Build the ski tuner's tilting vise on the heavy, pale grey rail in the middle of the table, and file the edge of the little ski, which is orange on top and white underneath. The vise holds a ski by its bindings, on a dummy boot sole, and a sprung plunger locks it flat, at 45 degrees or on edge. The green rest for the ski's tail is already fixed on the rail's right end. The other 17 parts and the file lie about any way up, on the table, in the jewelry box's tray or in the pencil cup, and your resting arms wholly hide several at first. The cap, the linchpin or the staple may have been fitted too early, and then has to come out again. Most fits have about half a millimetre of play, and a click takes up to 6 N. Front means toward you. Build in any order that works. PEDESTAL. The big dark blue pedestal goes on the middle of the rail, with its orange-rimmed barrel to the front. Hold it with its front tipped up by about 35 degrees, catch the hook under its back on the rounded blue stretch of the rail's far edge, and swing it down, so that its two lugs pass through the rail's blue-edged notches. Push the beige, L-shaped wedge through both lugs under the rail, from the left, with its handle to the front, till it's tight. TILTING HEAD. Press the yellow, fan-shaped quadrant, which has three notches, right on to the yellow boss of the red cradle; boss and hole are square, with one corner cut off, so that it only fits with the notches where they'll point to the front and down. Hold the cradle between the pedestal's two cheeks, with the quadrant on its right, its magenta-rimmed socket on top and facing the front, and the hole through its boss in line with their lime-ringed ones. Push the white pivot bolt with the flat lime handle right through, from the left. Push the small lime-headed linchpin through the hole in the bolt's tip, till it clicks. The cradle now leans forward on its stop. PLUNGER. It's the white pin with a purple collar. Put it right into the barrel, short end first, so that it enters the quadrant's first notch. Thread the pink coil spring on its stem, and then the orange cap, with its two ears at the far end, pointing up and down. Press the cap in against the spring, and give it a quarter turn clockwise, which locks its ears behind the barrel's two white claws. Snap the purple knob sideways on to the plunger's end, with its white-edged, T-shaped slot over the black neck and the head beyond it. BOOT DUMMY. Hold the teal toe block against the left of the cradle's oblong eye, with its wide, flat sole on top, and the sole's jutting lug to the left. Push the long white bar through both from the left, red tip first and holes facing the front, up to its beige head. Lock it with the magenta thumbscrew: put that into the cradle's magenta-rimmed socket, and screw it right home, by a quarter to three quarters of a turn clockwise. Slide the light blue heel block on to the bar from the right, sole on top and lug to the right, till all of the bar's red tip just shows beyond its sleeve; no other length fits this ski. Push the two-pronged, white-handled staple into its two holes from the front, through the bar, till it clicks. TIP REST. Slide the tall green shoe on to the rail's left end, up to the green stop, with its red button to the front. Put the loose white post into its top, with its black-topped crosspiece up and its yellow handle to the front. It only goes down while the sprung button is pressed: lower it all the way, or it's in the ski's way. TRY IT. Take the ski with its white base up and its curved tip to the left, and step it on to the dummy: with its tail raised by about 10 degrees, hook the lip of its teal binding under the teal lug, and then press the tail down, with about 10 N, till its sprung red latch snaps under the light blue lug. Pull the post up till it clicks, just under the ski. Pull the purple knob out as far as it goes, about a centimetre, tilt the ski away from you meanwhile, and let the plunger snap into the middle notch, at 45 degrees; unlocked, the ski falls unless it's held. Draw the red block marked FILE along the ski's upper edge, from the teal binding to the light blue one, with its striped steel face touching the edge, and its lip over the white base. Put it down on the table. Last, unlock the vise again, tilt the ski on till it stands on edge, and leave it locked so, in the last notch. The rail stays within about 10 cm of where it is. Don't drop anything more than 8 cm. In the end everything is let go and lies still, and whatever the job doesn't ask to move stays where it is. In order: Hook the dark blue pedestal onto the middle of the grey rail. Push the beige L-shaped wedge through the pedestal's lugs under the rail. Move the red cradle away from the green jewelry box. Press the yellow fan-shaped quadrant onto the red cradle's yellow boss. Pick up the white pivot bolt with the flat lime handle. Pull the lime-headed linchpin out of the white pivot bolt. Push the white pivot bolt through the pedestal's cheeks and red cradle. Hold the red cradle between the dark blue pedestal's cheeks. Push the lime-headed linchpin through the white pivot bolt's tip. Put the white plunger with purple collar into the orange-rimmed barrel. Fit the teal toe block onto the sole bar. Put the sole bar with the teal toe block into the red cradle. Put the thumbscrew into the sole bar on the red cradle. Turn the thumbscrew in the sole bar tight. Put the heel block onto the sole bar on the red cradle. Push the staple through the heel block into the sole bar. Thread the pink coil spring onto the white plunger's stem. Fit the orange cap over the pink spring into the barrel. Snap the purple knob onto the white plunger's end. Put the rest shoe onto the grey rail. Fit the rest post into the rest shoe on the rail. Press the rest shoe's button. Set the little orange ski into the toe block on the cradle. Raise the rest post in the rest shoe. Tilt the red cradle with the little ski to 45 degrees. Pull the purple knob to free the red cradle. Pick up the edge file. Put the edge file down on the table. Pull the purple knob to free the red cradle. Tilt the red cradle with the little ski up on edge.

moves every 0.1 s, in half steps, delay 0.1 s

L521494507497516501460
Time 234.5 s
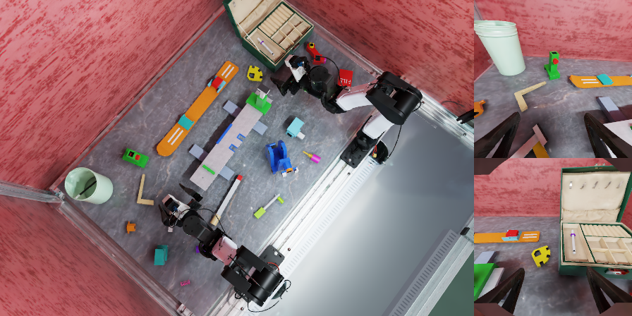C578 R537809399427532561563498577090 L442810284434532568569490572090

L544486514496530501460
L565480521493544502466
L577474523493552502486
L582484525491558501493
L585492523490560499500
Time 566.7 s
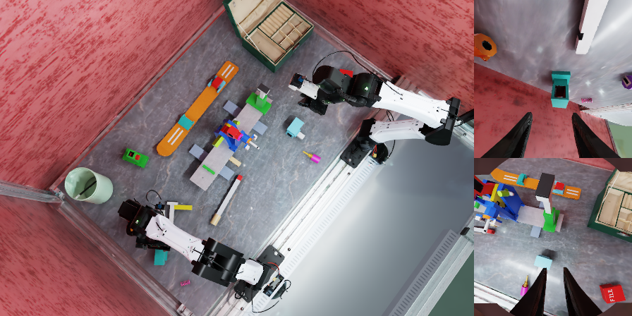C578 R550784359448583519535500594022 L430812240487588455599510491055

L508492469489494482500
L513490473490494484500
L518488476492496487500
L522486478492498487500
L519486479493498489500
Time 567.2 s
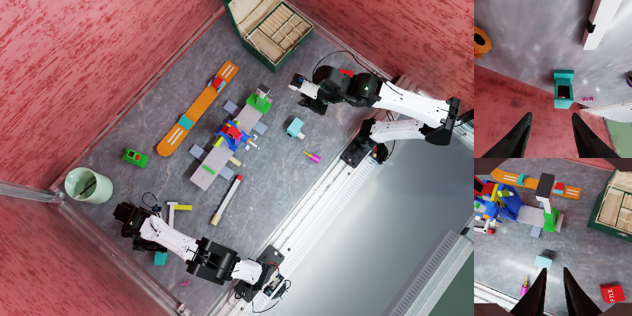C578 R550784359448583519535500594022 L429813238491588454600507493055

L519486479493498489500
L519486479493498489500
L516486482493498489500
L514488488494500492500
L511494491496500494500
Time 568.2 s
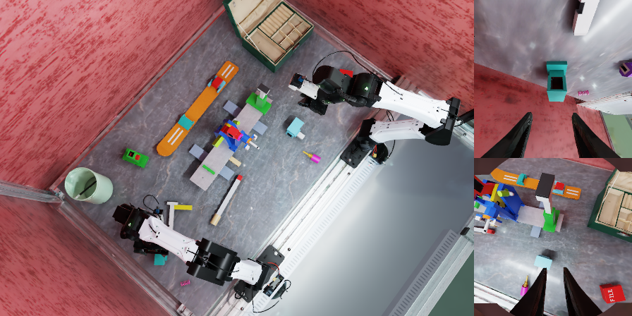C578 R550784359448583519535500594022 L432811236495587451600502494055

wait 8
L502518492501498498500
L505534485
L507544479501496496500
L502540482
L495530490504496501500
L491526495
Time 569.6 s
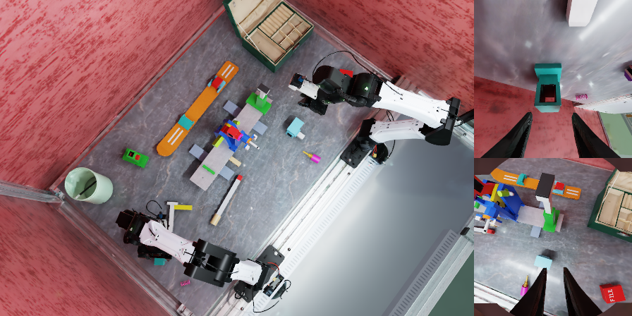C578 R550784359448583519535500594022 L434818231500586449600498497055

L490524497
L493524496
L494516498
L494514498
L494516498
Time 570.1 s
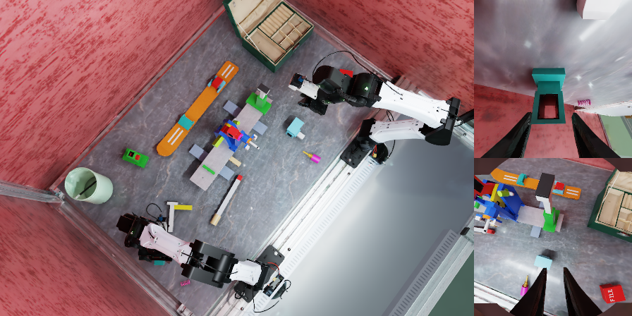C578 R550784359448583519535500594022 L433821230500586450600499497055

L495518496
L495518496
L494514498
L496510501
L495504503
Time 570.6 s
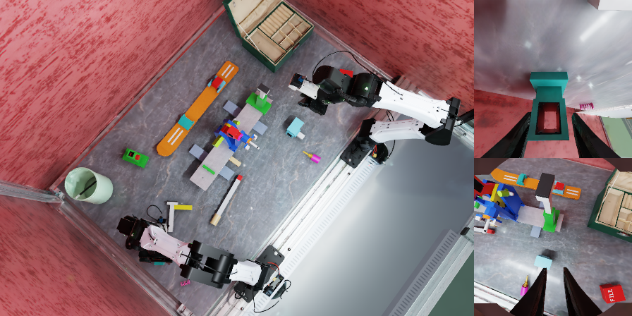C578 R550784359448583519535500594022 L433824229500587450600499497055

L495504503
L497502503
L497502503
hold
hold
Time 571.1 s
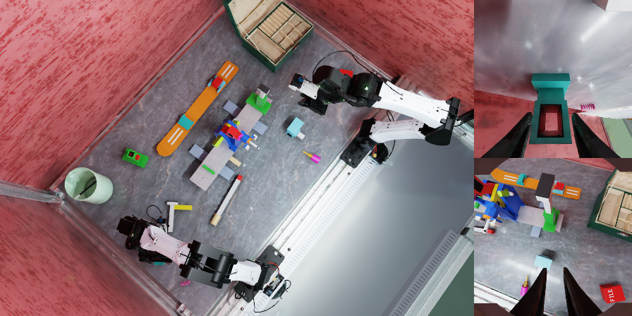C578 R550784359448583519535500594022 L433824229499587450600499497055

L499500502500500500460
L499500502500500500460
L499500502500500500463
L499500502500500500471
L499500502500500500471
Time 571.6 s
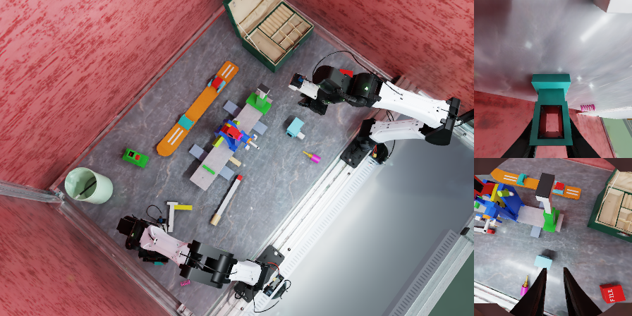C578 R550784359448583519535500594022 L433824229499587450600499497030

L499500502500500500471
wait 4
R501492496496490511534 L503470505502502501490
R502486492495478522534 L504440508
R502486492496478520517 L504440506
R493482481498472525500 L522428516511508499490
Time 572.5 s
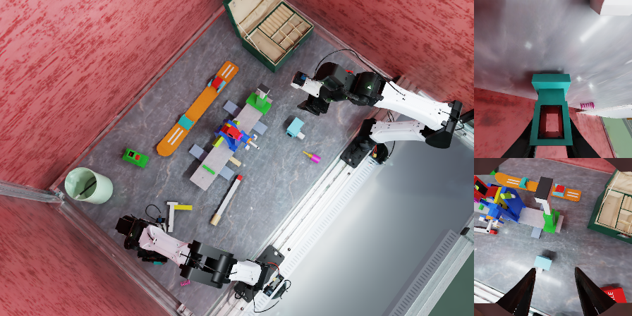C578 R552782361443580517532503595055 L432821230499587451600499497030

R483478475498466527500 L544422527520514498490
R484484478498470525500 L545424529521514499490
R482478477500468525500 L553426536526518498490
R479474472502466528500 L565438540529520495490
R481476475500468525500 L564452537527520494490
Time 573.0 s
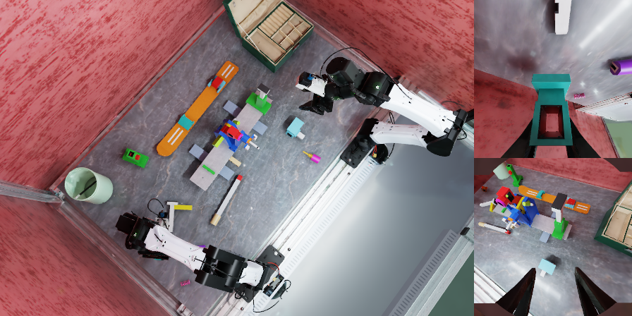C578 R550778358430571506516507598055 L437810235496593463599500490030

R481472473502468528500 L569448541532522493490
R482468471503466530500 L569446546533524494490
R483472474503470528500 L562452541531522495490
R486466472505468531500 L567452545533522494490
R485464470507466532500 L571452548535524495490
